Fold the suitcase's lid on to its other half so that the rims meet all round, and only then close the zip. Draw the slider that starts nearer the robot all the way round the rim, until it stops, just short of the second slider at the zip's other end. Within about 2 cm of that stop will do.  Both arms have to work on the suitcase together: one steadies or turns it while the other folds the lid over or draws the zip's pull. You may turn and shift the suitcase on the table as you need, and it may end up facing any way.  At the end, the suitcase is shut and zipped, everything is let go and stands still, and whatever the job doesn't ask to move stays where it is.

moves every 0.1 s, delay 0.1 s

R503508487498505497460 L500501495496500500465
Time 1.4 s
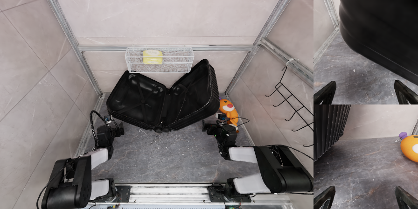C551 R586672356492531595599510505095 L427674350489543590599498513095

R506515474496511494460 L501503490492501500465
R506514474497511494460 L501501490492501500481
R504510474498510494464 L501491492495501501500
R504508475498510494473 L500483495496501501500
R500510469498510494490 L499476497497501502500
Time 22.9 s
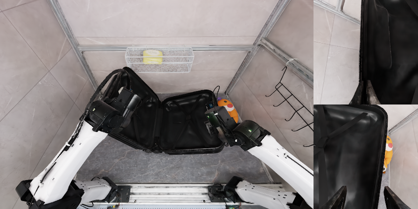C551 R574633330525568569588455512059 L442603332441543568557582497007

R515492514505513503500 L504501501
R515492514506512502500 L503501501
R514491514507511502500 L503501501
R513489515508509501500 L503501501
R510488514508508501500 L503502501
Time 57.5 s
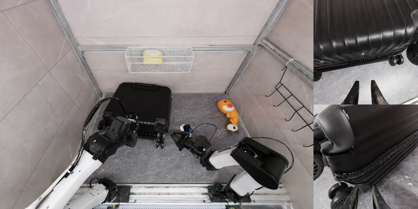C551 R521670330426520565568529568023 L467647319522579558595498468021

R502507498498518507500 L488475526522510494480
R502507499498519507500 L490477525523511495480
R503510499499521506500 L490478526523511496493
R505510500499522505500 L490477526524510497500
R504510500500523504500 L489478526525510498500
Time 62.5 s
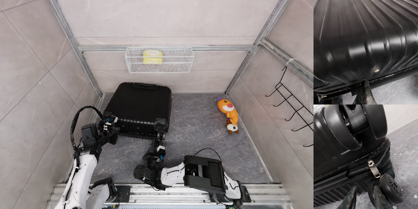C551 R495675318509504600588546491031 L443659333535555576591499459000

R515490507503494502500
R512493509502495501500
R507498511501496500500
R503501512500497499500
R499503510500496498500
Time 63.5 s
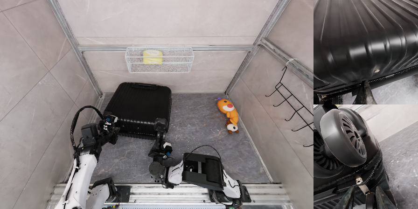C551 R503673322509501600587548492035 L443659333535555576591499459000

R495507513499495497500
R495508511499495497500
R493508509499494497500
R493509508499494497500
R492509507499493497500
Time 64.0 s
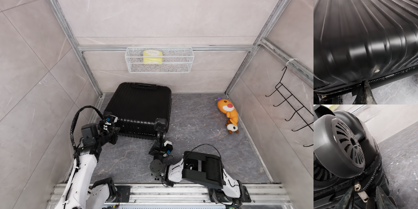C551 R504672324510501599587548491035 L443659333535555576591499459000

R492509507499493497500
R492509506499493497500
R491510506499493497500
R491510505498493497500
R490510504498493497500
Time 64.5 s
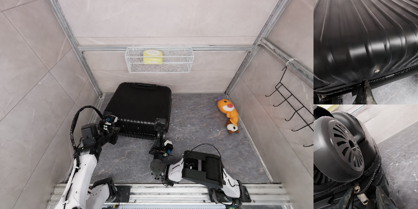C551 R504672325511501599587548490035 L443659333535555576591499459000

R490510504498493497500
R490510504499492497500
R490510504499492497500
R490510504499492497500
R490510504499492497500
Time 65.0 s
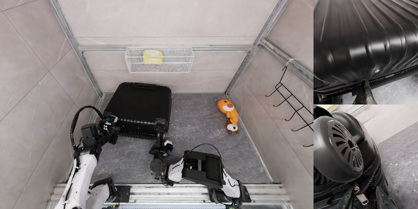C551 R504672325512501599587548489035 L443659333535555576591499459000

R489510504498492497500
R490505504498493497500
R490501504498493496500
R490502506498495497495
R490502508499498498495
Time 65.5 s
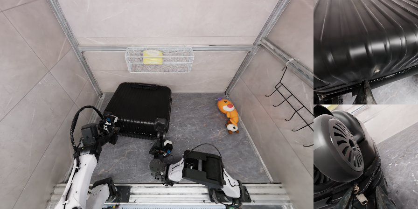C551 R504672325512501599589545489033 L443659333535555576591499459000

R488502508499497501482
R489503507500495502485
R491505505500495501492
R494507504500496500500
R494507504499496499500
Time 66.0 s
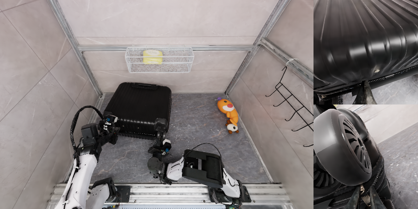C551 R503672326513501599588547488016 L443659333535555576591499459000

R494508504499495499500
R494507504499495498500
R494507504499495498500
R494507504499495498500
R494507504499495498500
R494507504499495498500
R494507504499495498500
R494507504499495498500
R494507504499495498500
R495504504499488499500 L500496503501500500500
R496500504500480500500 L500492507502500500500
R498501504500475500500 L500492507
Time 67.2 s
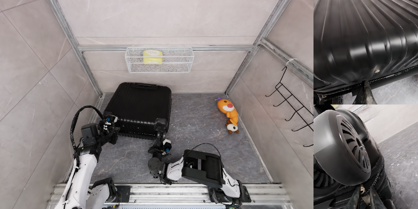C551 R503672326510501600587548491016 L443658333535555576591499459000

R500500505501475499500 L501494505
R500500505500476498500 L502497502
R501501504500477497500 L502498502
R501503503499477496500 L502498502
R499503501499477497500 L502498502
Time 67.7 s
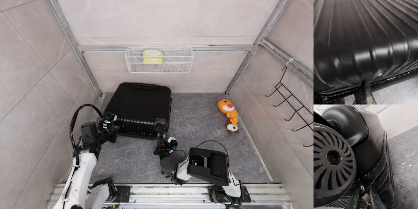C551 R506673327482502598586549515016 L442657334534554577592499460000

R498503500498477497500 L501498501
R497503498498476496500
R498504498497476496500
R499504497496477495500
R499504496496477495500
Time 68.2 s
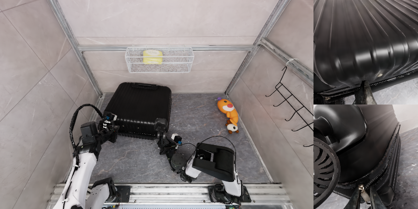C551 R507673328460504592581548533016 L442657335534554577592499460000

R499504496496476495500
R499504495497476496500
R499504495498476496500
R500505495499477495500
R501506495499477495500
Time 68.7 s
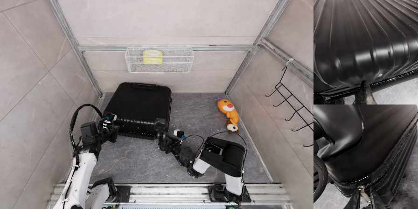C551 R509673329437508577570548552016 L442657335534554577592499460000

R503507495500478494500
R504508496500478493500
R505510496501478492500
R506512497501479490500
R507513498502480489500
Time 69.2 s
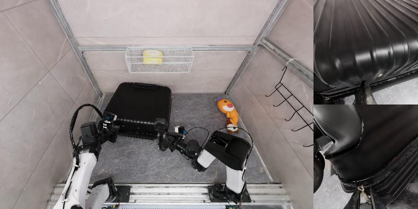C551 R510674330419509559556545570016 L442657335534554577592499460000

R507514498501480488500
R507514498501479488500
R506514498501479487500
R505514497501478488500
R503513494501477488500
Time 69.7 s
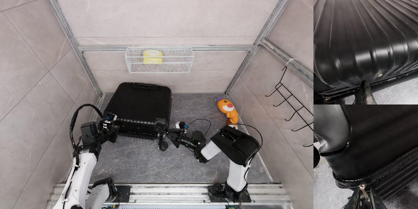C551 R513675334411514543545538581016 L442657335534554577592499460000

R502512493502477489500
R502509494502477490500
R498494498509478494500
R496484501514479497500 L499501500500499500500
R496481506518483498500 L499503497498495500500
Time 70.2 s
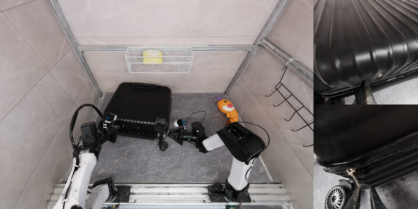C551 R516682336407529521531536588016 L442657335534554577592500460000

R497479511522486498500 L499506493496492499500
R499479519525488498500 L502507490496486499500
R500479526528490499500 L503511487494480499500
R501480535527491500500 L511516483493474498500
R502481541525491501500 L513516481493468498500
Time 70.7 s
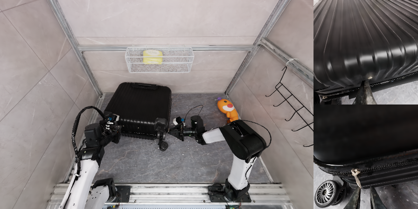C551 R518682342406531515521520596016 L449654332527550582594502467000

R502481543521493502500 L514513481493468499500
R502482541517494502500 L510510483493467500500
R501482535513495502500 L502509485493468501500
R500482531511496502500 L499502488493471503500
R500483529510497502500 L498490491496474504500
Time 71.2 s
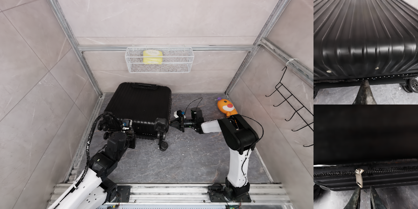C551 R520682357406530514518511598016 L466653325515551585599498484000

R499483529510497502500 L501483492497478505500
R499483529509497503500 L504483490497481505500
R500483529509497503500 L504488490497482506500
R500483529509497502500 L505491490497483507500
R500483529509498502500 L506493491497483507500
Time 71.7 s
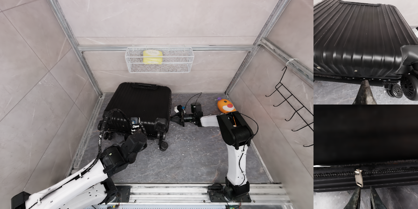C551 R522682367406530513517512598016 L478644323506552585600495495000

R500484529509498502500 L507491491498484507500
R500484532509498502500 L511495491499483507500
R501484535509497502500 L514501491499483508500
R501484536509497502500 L515505492499483510500
R501482532509497502500 L515505495499484511500
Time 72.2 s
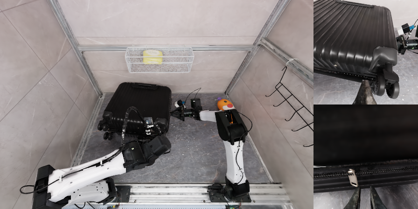C551 R523683380406530515519511598016 L494642320499554584600493506000

R500483525508496503500 L515501499500485511500
R499486520506496503500 L516500501501487512500
R499488519506496503500 L516500502501488513500
R498487515506495503500 L514502510501489513500
R498484513506495503500 L512503519501490513500
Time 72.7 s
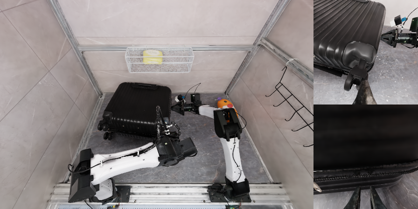C551 R525683391406531517520509598016 L512642320490556582598493517000

R497483508506495504500 L502503520502492513500
R496483507506494504500 L503503523502492513500
R496484508507494504500 L505503527502492513500
R496485508507494504500 L504503526502492512500
R497484506507495504500 L495512529501492513500
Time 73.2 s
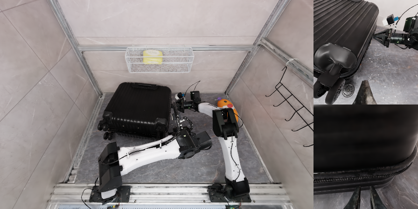C551 R525682395406531516520509598016 L523642327487556582597490521000

R496483505507495504500 L486520531501491513500
R496482506508495504500 L484524536501490513500
R495482506508494505500 L486525536501491512500
R495483504508494505500 L488520529501493511500
R496483502507495504484 L486517523501494512500
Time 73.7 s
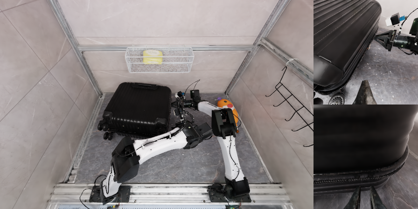C551 R525682398406530516519508598016 L526650339480556580595491530000

R496483500508495504484 L484514519500494512500
R496482500508495504495 L482515517500494512500
R495481500509495504500 L479515516499494513500
R495481501509495504500 L479515514499494513500
R495481501509495504500 L480513512499495513500
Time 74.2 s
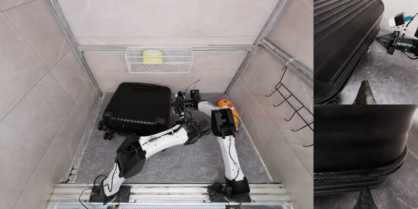C551 R525682398406529515518508598000 L526654344477556580594491534000

R496483501508496503500 L479512511499495513500
R497488500506497502500 L478511510499495513500
R498494499503499501500 L477511510499495514500
R499496500 L478511509499495514500
R499497500 L479509507499496513500
